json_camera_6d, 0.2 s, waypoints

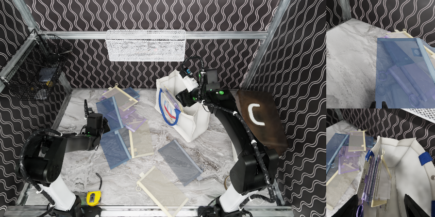R 92 -68 824, -46 -13 88, 79 -51 34, 69. L -337 82 995, -17 -25 95, 92 -38 7, 10. Camera 885, 0 -63 -78
{"right": {"position": [0.092, -0.068, 0.824], "rotation": [-0.405, -0.849, -0.338, 0.791, -0.511, 0.336], "gripper": 0.069}, "left": {"position": [-0.337, 0.082, 0.995], "rotation": [-0.344, -0.892, -0.293, 0.923, -0.378, 0.068], "gripper": 0.010}}

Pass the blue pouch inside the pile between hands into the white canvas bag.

{"right": {"position": [0.089, -0.039, 0.781], "rotation": [-0.312, -0.894, -0.323, 0.742, -0.441, 0.505], "gripper": 0.070}, "left": {"position": [-0.302, 0.048, 0.937], "rotation": [-0.259, -0.834, -0.487, 0.964, -0.251, -0.082], "gripper": 0.000}}
